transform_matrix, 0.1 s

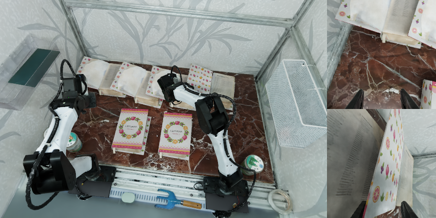R 481 -123 95, 64 -59 -49, 10 -57 81, 44. L 300 370 183, 64 14 -76, 22 -98 0, 45. Camera -183 -19 918, 54 3 -84, 9 -100 2
right matrix: 0.762 0.098 0.640 0.481 0.569 -0.572 -0.591 -0.123 0.308 0.814 -0.491 0.095; gripper: 0.044
left matrix: 0.738 0.218 0.638 0.300 0.164 -0.976 0.145 0.370 0.654 -0.003 -0.756 0.183; gripper: 0.045

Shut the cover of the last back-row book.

right matrix: 0.714 0.055 0.698 0.484 0.498 -0.740 -0.452 -0.142 0.491 0.670 -0.556 0.150
left matrix: 0.739 0.218 0.637 0.300 0.163 -0.976 0.146 0.370 0.654 -0.004 -0.757 0.184; gripper: 0.044
